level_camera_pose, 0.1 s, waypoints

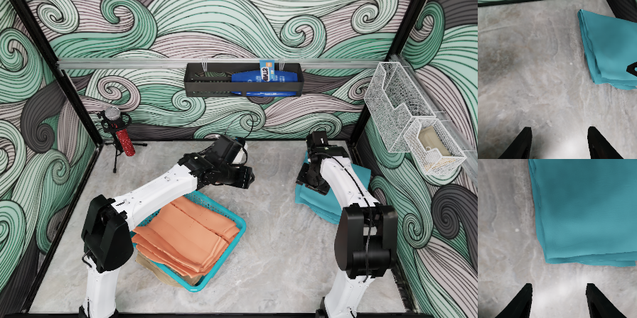R 242 753 530, 9 95 31, 89 6 -45, 55. L 14 703 529, 47 75 46, 86 -28 -43, 56. Camera 890, 0 76 65, 100 0 0
R561688382509595531589506455055 L504676382547575546586472457056

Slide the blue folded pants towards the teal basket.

R570691391507594534589509455056 L509680385546575547587472459056
